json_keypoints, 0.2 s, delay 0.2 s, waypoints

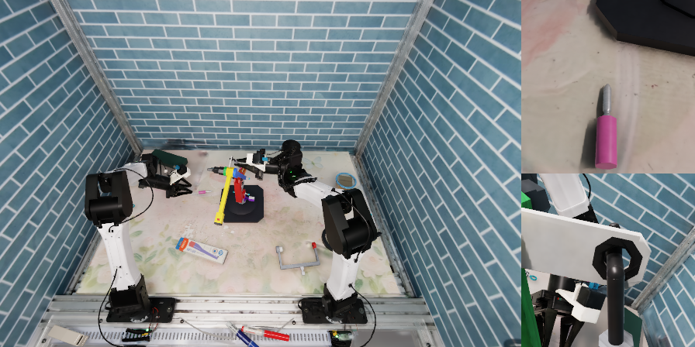R 392 8 285, 10 99 1, 83 -9 55, 10. L 454 238 54, 20 -77 -60, -97 -26 1, 34. Camera -151 -63 861, 65 -1 -76, 0 -100 1
{"right": {"points": [379.7, -111.8, 283.8, 379.7, 8.9, 276.5, 404.6, 6.2, 293.0]}, "left": {"points": [430.3, 331.2, 126.0, 428.2, 231.4, 54.1, 480.2, 245.3, 53.6]}}

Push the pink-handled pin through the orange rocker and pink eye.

{"right": {"points": [377.9, -111.6, 283.2, 383.8, 8.6, 279.2, 400.4, 6.5, 290.2]}, "left": {"points": [435.2, 325.5, 117.1, 434.1, 226.2, 44.6, 486.0, 239.9, 44.9]}}
